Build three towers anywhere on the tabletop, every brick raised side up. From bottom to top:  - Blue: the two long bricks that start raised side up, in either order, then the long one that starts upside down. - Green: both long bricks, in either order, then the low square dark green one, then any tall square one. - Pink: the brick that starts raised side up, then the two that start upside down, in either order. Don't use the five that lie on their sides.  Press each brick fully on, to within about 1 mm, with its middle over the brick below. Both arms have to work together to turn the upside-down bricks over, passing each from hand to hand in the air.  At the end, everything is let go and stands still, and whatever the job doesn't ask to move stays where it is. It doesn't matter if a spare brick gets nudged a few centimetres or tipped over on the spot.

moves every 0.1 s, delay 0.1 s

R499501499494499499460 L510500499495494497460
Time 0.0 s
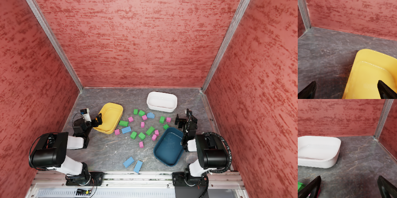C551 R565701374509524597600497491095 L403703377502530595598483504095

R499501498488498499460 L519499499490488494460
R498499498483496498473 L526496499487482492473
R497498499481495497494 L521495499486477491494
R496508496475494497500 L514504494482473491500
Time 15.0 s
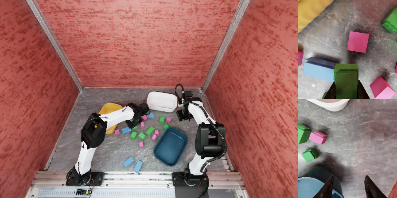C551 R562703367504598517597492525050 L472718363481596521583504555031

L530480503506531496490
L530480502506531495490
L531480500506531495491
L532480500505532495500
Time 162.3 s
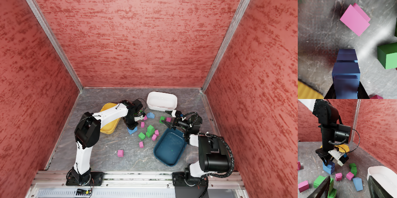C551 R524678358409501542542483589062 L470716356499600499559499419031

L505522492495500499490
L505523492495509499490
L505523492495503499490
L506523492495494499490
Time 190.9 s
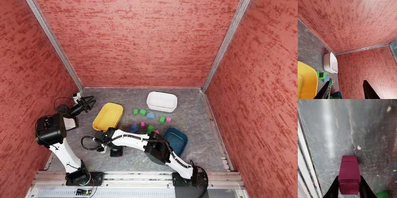C551 R456717313501600498494502600031 L408677393573493568506401484051

R519538497499503487490
R519538497500503487490
R518538497500503487490
R510519500500502494490
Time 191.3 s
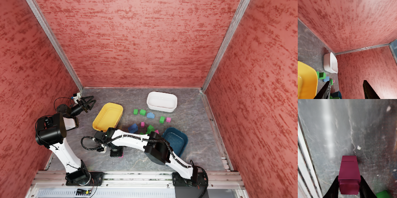C551 R456717313501600498494502600031 L408677393573493568506401484051

R501500504501502501490
R501501503
R501502502
R501502502
R501502502
R501502502
R501502502
R501502501
R501502501
R500497501500501500524
R500492501500500500524
R500492501500500500524
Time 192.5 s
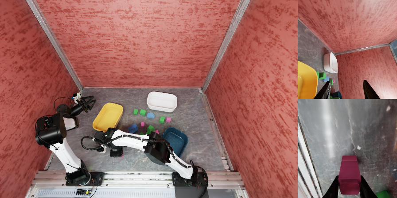C551 R456717313501600498495502600042 L408677393573493568506401484051

R499492501
R498492501
R497492501
R497492502
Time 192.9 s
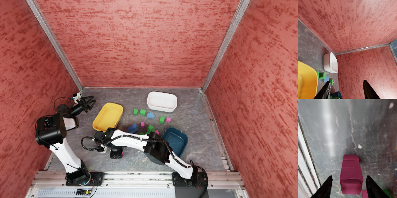C551 R456717313503600498495503600055 L408677393573493568506401484051

R497492502
R498477502
R501462503500501501500
R514454514500506501500
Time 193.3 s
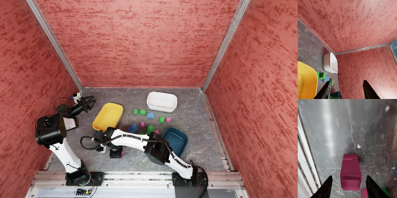C551 R455714313502600498495502600055 L408677393573493568506401484051

R530455525500511500500
R543466532499514498500
R543466534500514499500
R538470528501512500500
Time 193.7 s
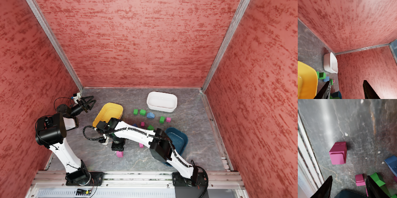C551 R462704322502600497504503600055 L408677393573493568506401484051

R533475523501510501500
R530480519501509500500
R526481517501508501500
R522482515501506501500
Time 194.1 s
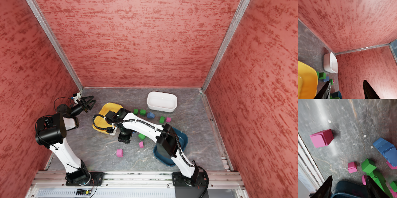C551 R471699330502600497515503599055 L408677393573493568506401484051

R519484510501505501500
R516485508501504501500
R514485506501503501500
R513485506501503501500
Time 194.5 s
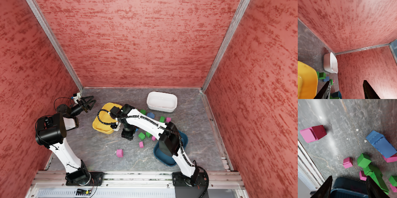C551 R475697334502600496521503598055 L408677393573493568506401484051

R512485506502502502500
R511484506502502503500
R511484506502502503500
R510485505502502502500
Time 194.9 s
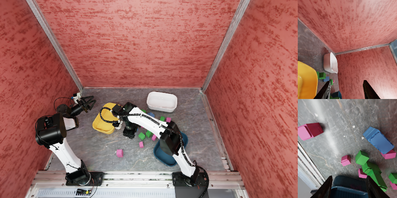C551 R477696336503600496524503597055 L408677393573493568506401484051

R509488502
R507489500
R505489500
R505489500
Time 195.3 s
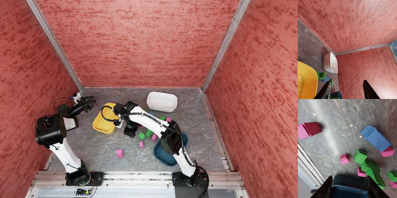C551 R478695337502600496525503597055 L408677393573493568506401484051

R505489500
R505490500
R504493500
R502498500
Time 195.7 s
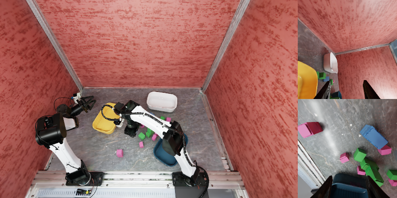C551 R479692337500600498525502597055 L408677393573493568506401484051

R501502500
R500503501
R500503501
R500503501
R500503501
R500503501
R500502501
R500502501
R500502501
R499502501
R499502501
R499502501
R499502500
hold
R499502500
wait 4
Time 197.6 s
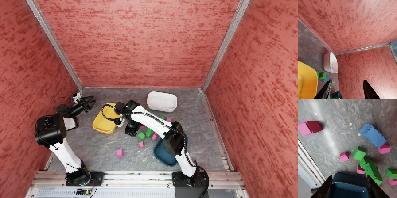C551 R480692337501600498525502597055 L408677393573493568506401484051

hold
hold
hold
hold
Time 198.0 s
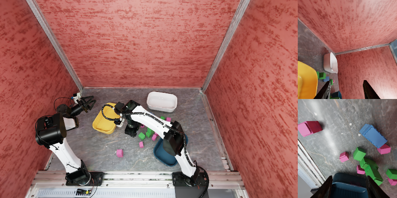C551 R480692337501600498525502597055 L408677393573493568506401484051

hold
hold
hold
hold
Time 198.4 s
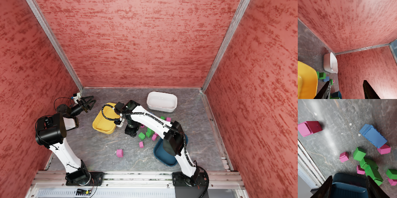C551 R480692337501600498525502597055 L408677393573493568506401484051

done
